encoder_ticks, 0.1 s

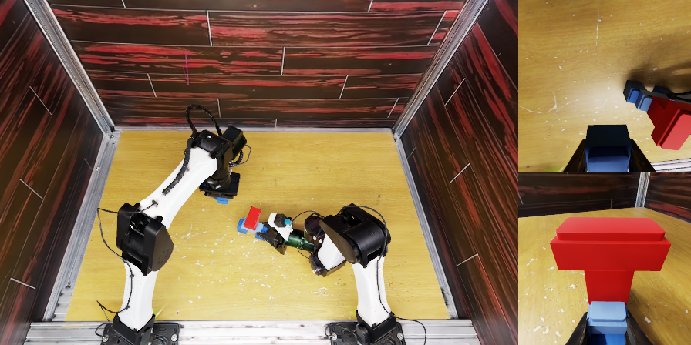R joints 27 125 29 83 -40 -8, 300 -21 48, 34 92 -20, 94 -35 -1, 31. L joints -31 121 119 -86 1 -22, 352 94 166, 2 -1 -100, -14 -99 0, 31. Camera -82 14 970, 54 -3 -84, -1 -100 3
2359,3465,2374,2993,1587,1960,31,1694,3427,3403,1070,2058,1794,31

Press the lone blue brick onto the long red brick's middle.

2359,3465,2374,2993,1587,1960,0,1627,3444,3439,1052,2058,1803,0
